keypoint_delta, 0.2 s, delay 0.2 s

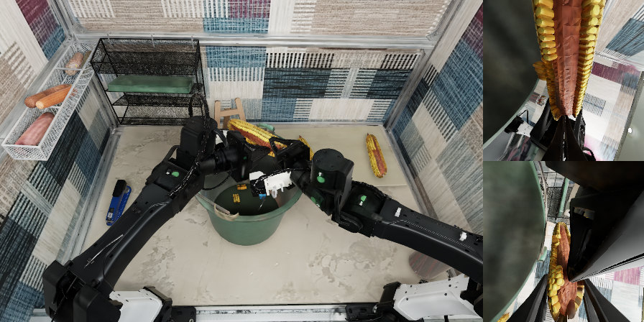R 88 535 460, -51 16 85, -18 -98 8, 47. L 59 527 447, 85 26 46, 8 -92 38, 0. Camera 885, 1 79 62, 100 -1 0

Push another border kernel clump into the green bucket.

R500500500492458502507545495 L499498498500502500500502500
